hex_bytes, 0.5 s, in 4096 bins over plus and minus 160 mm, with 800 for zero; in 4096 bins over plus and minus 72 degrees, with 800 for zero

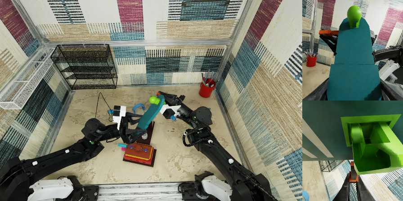R 32 477 422, -78 -31 54, 53 -80 30, 11. L -42 539 316, 97 -19 14, 9 -26 -96, 78. Camera 881, -1 77 63, 100 2 0

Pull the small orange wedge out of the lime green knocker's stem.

72580473C8008257FEFFF7FF8168047F68028019C4
